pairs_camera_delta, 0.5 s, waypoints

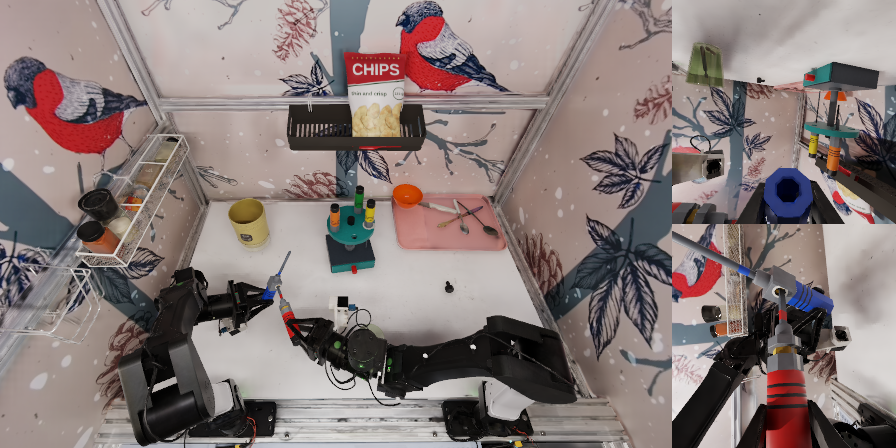R -95 230 692, -89 -31 34, 4 68 73, 26. L -177 188 792, 87 -6 49, -42 -63 66, 26. Camera 885, 0 -65 -76

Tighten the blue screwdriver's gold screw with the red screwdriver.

R: position x=+4 y=+3 z=-5 rotation rx=+3.6 ry=+4.4 rz=-5.0 grip=-26 | L: position x=+0 y=+3 z=+2 rotation rx=-0.2 ry=-0.4 rz=+0.8 grip=-26
